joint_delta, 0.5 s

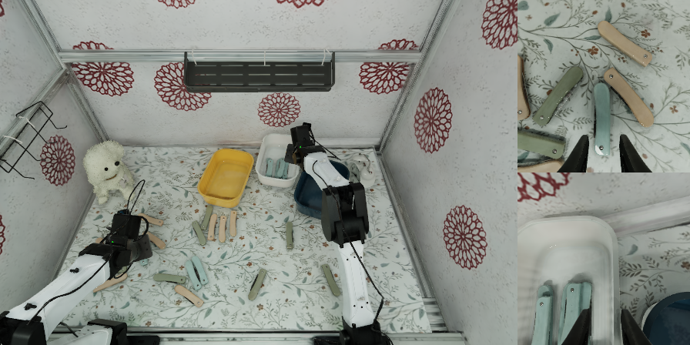R joints 10 140 119 -30 9 21, 627 -209 92, 69 -4 -72, -18 -98 -12, 32. L joints -8 66 31 -26 -16 -22, 266 309 69, 51 17 -84, 31 -95 -1, 28. Camera -130 -62 893, 64 0 -77, 0 -100 0

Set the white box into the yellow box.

R495545517539496494499 L500500500500500500499
